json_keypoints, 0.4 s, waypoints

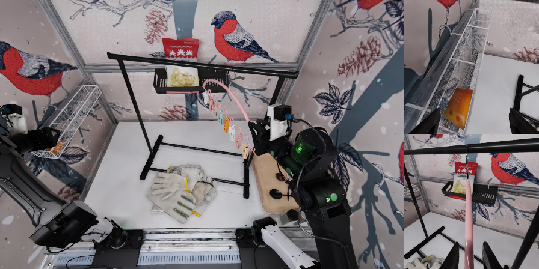R 230 -223 500, 92 39 -8, 39 -92 -1, 28. L 260 500 424, 82 18 -55, 22 -98 1, 79. Camera -128 -58 873, 65 0 -76, -1 -100 -1
{"right": {"points": [119.5, -269.8, 509.5, 220.5, -201.3, 500.4, 239.1, -245.7, 500.1]}, "left": {"points": [161.8, 478.5, 490.5, 270.4, 451.5, 424.9, 248.7, 547.7, 423.6]}}

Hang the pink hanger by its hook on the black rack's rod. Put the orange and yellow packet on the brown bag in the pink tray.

{"right": {"points": [141.8, -259.6, 495.4, 241.2, -188.7, 487.4, 260.8, -232.3, 487.3]}, "left": {"points": [224.0, 503.1, 471.3, 313.8, 481.1, 380.4, 281.0, 573.7, 378.7]}}
